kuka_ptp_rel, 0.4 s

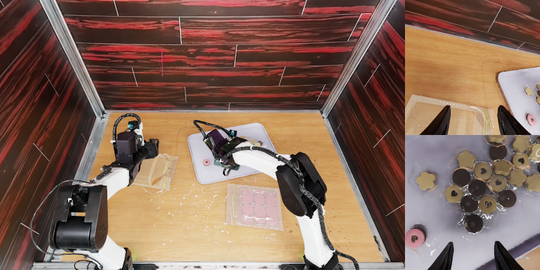R joints 38 123 93 -42 24 50, 409 -55 59, 46 -14 -87, -26 -97 2, 46. L joints -2 91 45 16 10 -15, 445 259 139, 85 -21 -49, -6 -95 30, 53. Camera -126 52 899, 63 0 -78, 0 -100 0

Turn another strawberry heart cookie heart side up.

R: PTP_REL {A1 -2.48, A2 4.50, A3 2.48, A4 3.06, A5 -0.76, A6 -2.55}
R: GRIP(46.8)
L: GRIP(54.1)
